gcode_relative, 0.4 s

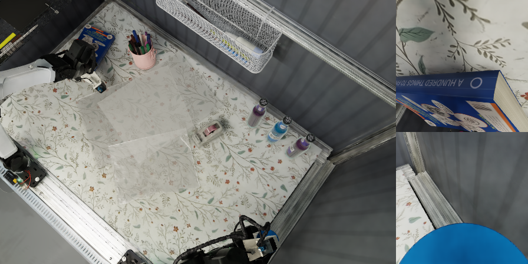R 330 -523 217, 76 -50 -42, -55 -84 0, 59. L 448 372 65, 43 40 -81, -89 32 -32, 12. Camera 244 -343 1120, 23 18 -96, 62 -78 0

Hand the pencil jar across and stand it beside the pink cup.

T1 G91 G1 X-0.4 Y-0.1 Z0.2 A0.0 B0.0 C0.0 S18.0
T2 G91 G1 X-2.0 Y2.0 Z-12.4 A0.8 B0.5 C-0.7 S0.0
